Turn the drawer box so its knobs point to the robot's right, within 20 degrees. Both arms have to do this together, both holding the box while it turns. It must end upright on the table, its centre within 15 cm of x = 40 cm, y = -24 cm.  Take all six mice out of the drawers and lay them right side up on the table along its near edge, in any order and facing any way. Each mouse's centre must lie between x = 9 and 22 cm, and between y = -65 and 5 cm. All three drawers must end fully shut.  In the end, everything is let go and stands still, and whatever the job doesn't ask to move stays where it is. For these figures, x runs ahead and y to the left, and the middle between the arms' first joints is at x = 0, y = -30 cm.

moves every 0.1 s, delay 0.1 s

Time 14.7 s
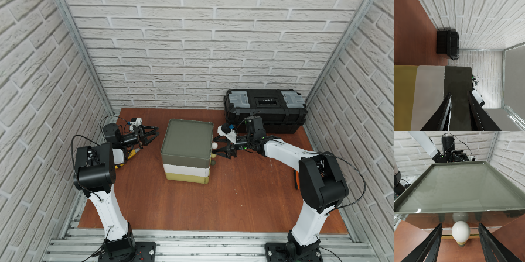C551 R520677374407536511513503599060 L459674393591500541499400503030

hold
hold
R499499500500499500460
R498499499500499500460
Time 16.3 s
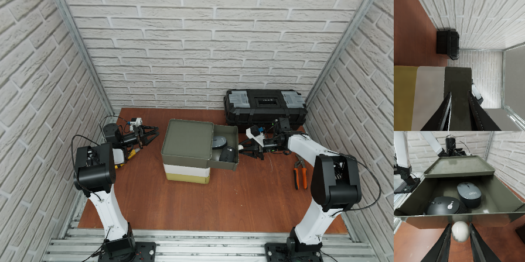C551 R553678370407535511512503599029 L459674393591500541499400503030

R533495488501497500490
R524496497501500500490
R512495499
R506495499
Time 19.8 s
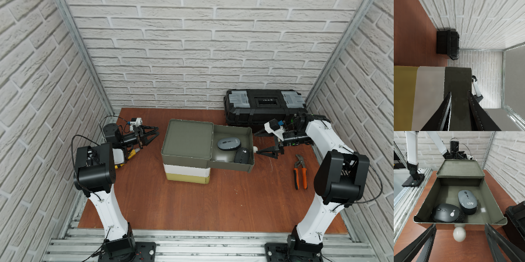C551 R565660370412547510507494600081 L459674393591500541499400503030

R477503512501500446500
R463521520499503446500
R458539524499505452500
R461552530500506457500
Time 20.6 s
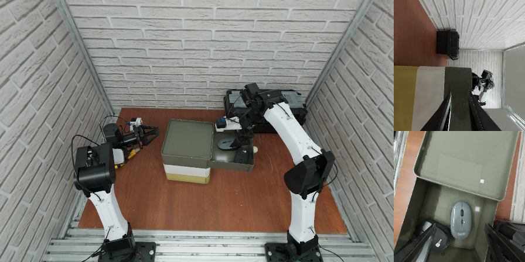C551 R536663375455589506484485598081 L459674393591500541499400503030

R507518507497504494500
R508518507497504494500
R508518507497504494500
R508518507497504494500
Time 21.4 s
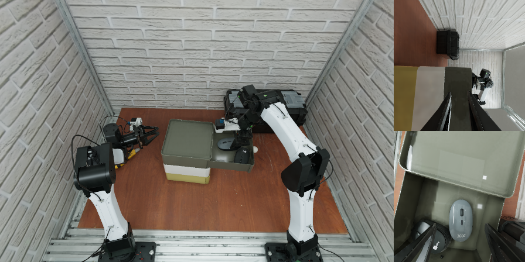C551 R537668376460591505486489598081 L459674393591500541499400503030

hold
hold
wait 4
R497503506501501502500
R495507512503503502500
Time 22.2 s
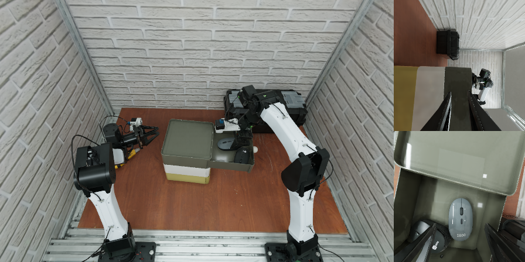C551 R537668377460591506486488598081 L459674393591500541499400503030

R491515514503503502500
R488522512503502502500
R486524509
R486524507
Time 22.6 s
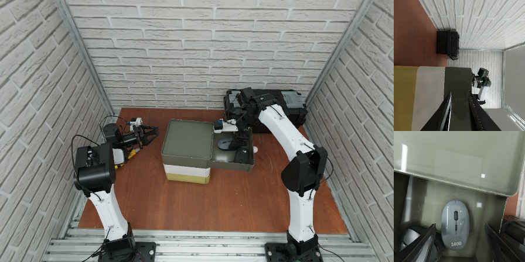C551 R536675380459591507490487599081 L459674393591500541499400503030

R487517500501499500500
R489513493499498500500
R493506493
R496504494
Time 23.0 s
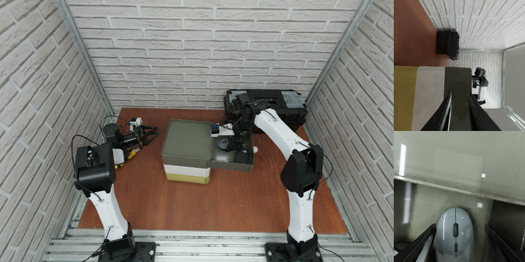C551 R534681380460591506489488599081 L459674393591500541499400503030

R496500496
R496498496
R496498496
R496498496
R496498496
R497499496
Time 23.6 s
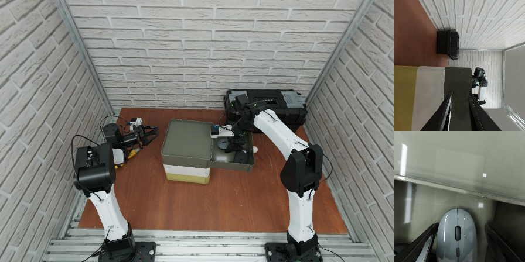C551 R534681380460591506489488599081 L459674393591500541499400503030

R498499496
R499499496
R500499496
R500499497
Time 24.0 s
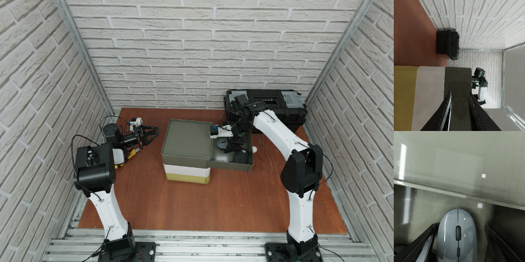C551 R533681380459591507489487599081 L459674393591500541499400503030

R501499497
R501499498
hold
R501499499499500500460
R501499498499500500460
R501498499499500500478
R501498499499500500481
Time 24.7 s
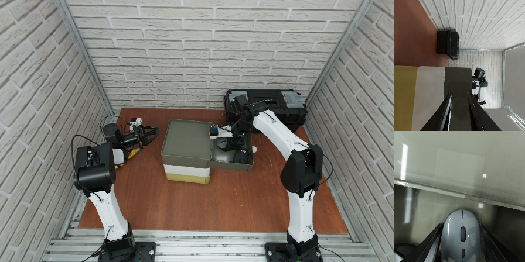C551 R533681379460591506489489599060 L459674393591500541499400503030

R502492496498500499481
R504487492497500498481
R505471488495500498490
R506459487495500498490
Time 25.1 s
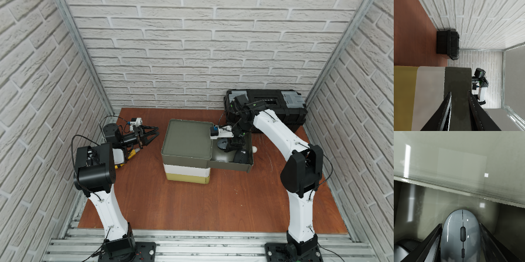C551 R534678376461592503488492599060 L459674393591500541499400503030

R498445497510498504490
R490442505523497510490
R491451474517493507490
R492448447512491505490
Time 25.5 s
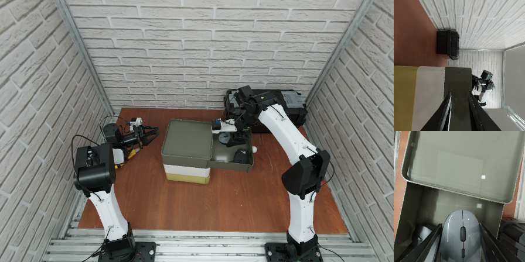C551 R533663373457590510486483598060 L459674393591500541499400503030

R489448432508489504490
R488455428506489503490
R479476433500488500490
R470494438495489497490
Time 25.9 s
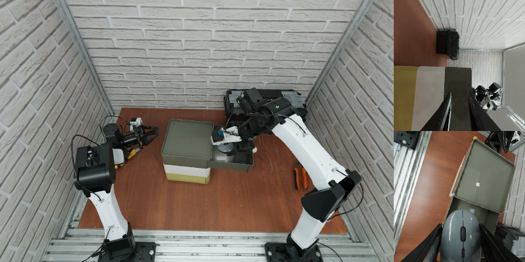C551 R527647348452587509472475593060 L459674393591500541499400503030

R455520456492489494490
R445537472492490492490
R436550489496491494490
R429556500500491498490
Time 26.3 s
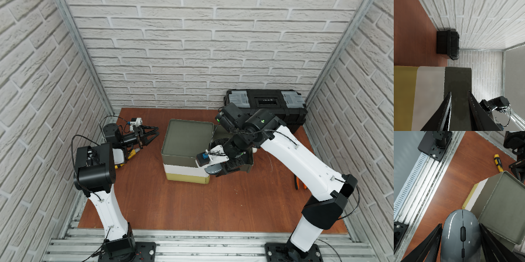C551 R511655331458590492454487588060 L459674393591500541499400503030

R429555501504490503490
R430552499506490506490
R431553496506489506490
R431555494505489505490
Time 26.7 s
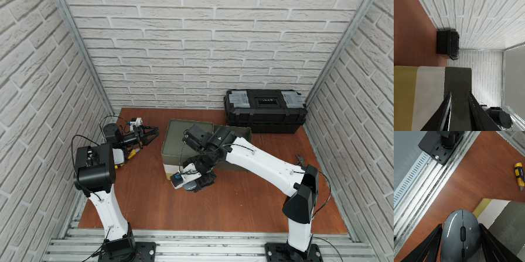C551 R492674326461591485442489581060 L459674393591500541499400503030

R432557492504488504490
R434558491504488504490
R434554491504487504490
R435551490504487505490
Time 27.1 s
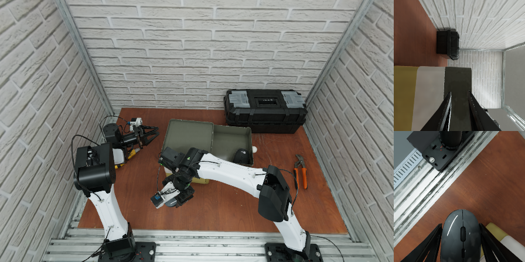C551 R474695319466592479431492572060 L459674393591500541499400503030

R443548494504490506490
R453548497504493506490
R469540503503496505490
R476531508503499506490
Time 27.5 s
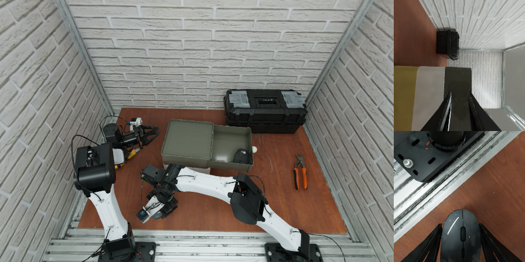C551 R461712314468592476425491565060 L459674393591500541499400503030

R487521509502500504490
R495517506501500502490
R498515505
R499513504
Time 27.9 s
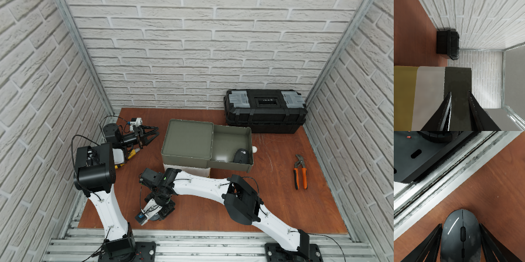C551 R460716315467592477425490565060 L459674393591500541499400503030

R496509506
R496508506
R496508506
R496508506
R496508505
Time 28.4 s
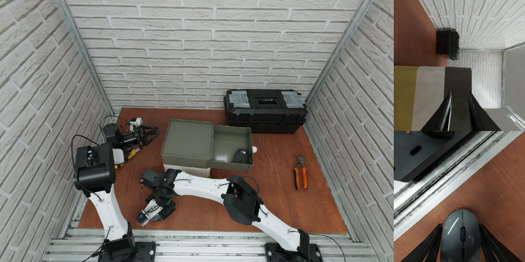C551 R460716315467591477424489565060 L459674393591500541499400503030

R497507504
R498503503
R498499502
R499499502
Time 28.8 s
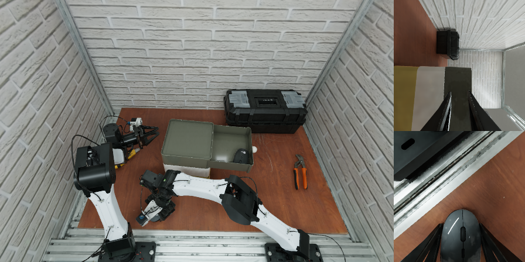C551 R459718315467591477424489564060 L459674393591500541499400503030

R499499501
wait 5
R500499500500500500515
R500498500500500499515
R501498500500500499513
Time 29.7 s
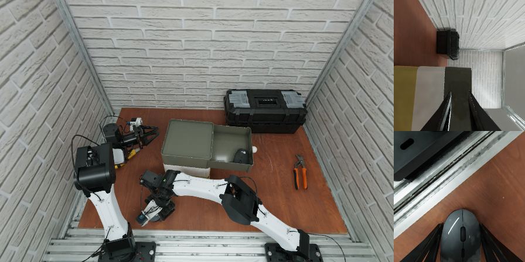C551 R459718315466591477424488564073 L459674393591500541499400503030

R503499499
R511495499499500496500
R515489499498499496500
R523473505499503495500
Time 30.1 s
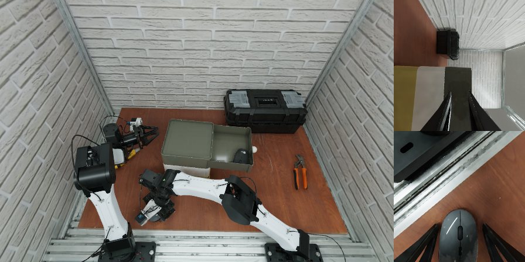C551 R460718315468592476424490564074 L459674393591500541499400503030

R528456511499506496500
R531435523502523501500
R532419533505539507500
R545418533505552506500
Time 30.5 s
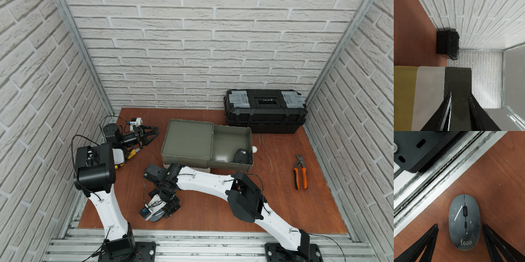C551 R469707320468593481434493575074 L459674393591500541499400503030

R550422533505560505500
R561435528503562500500
R570445524501562497500
R575449522501562495500
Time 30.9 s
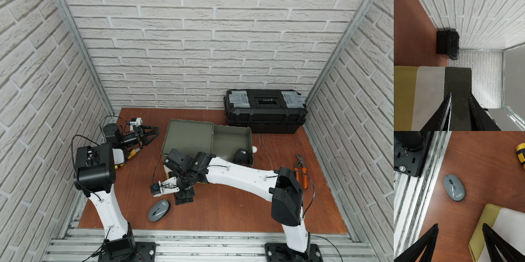C551 R485685328461592505483487598074 L459674393591500541499400503030

R579449521501562495500
R579448521502562495500
R580448520503562495500
R577450524504562496500
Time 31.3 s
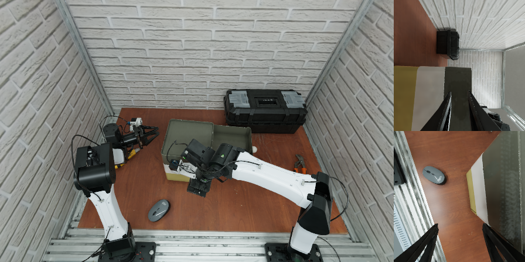C551 R505670333474593525538486592074 L459674393591500541499400503030

R575452527506561498500
R571467537506560499500
R568480545507559500500
R565494552507558500500
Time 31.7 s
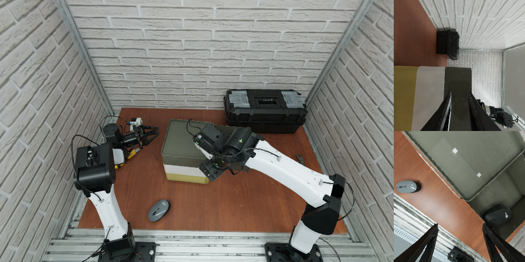C551 R523658345493592538581484556074 L459674393591500541499400503030

R561506556506558499500
R555515557505555499500
R550518557505552499500
R535517541504533499500
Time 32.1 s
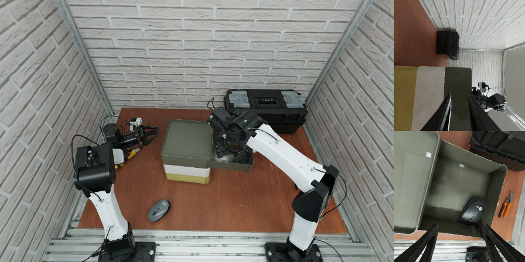C551 R540663363514592537598483504074 L459674393591500541499400503030

R522515526503515498500
R512507510503504498500
R505501504503501498500
R505498502503501498500
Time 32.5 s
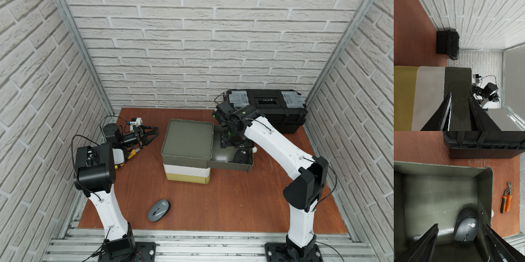C551 R544668370519592534598483491074 L459674393591500541499400503030

R505496501503501498500
R505496501503501498500
R505496501503501498500
R506497500503501498500
